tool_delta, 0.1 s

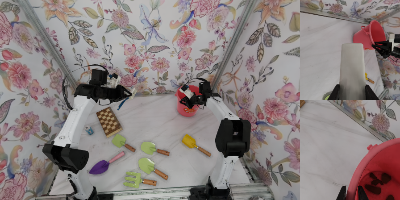R 201 648 580, -60 62 50, 64 0 77, 17. L -142 494 496, 63 61 48, 75 -64 -18, 33. Camera 822, -2 73 68, 100 3 0

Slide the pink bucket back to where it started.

R501505496502503500483 L500500500500500500467
